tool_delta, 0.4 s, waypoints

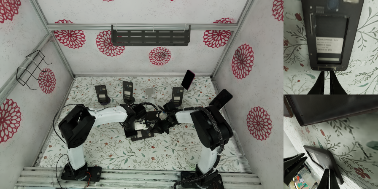R 47 847 399, -71 70 -6, 69 69 -20, 1. L -83 838 376, -1 100 1, 26 1 -97, 10. Camera 867, -2 78 63, 100 2 0

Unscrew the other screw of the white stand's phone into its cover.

R500506500497501501501 L499505503500499503499
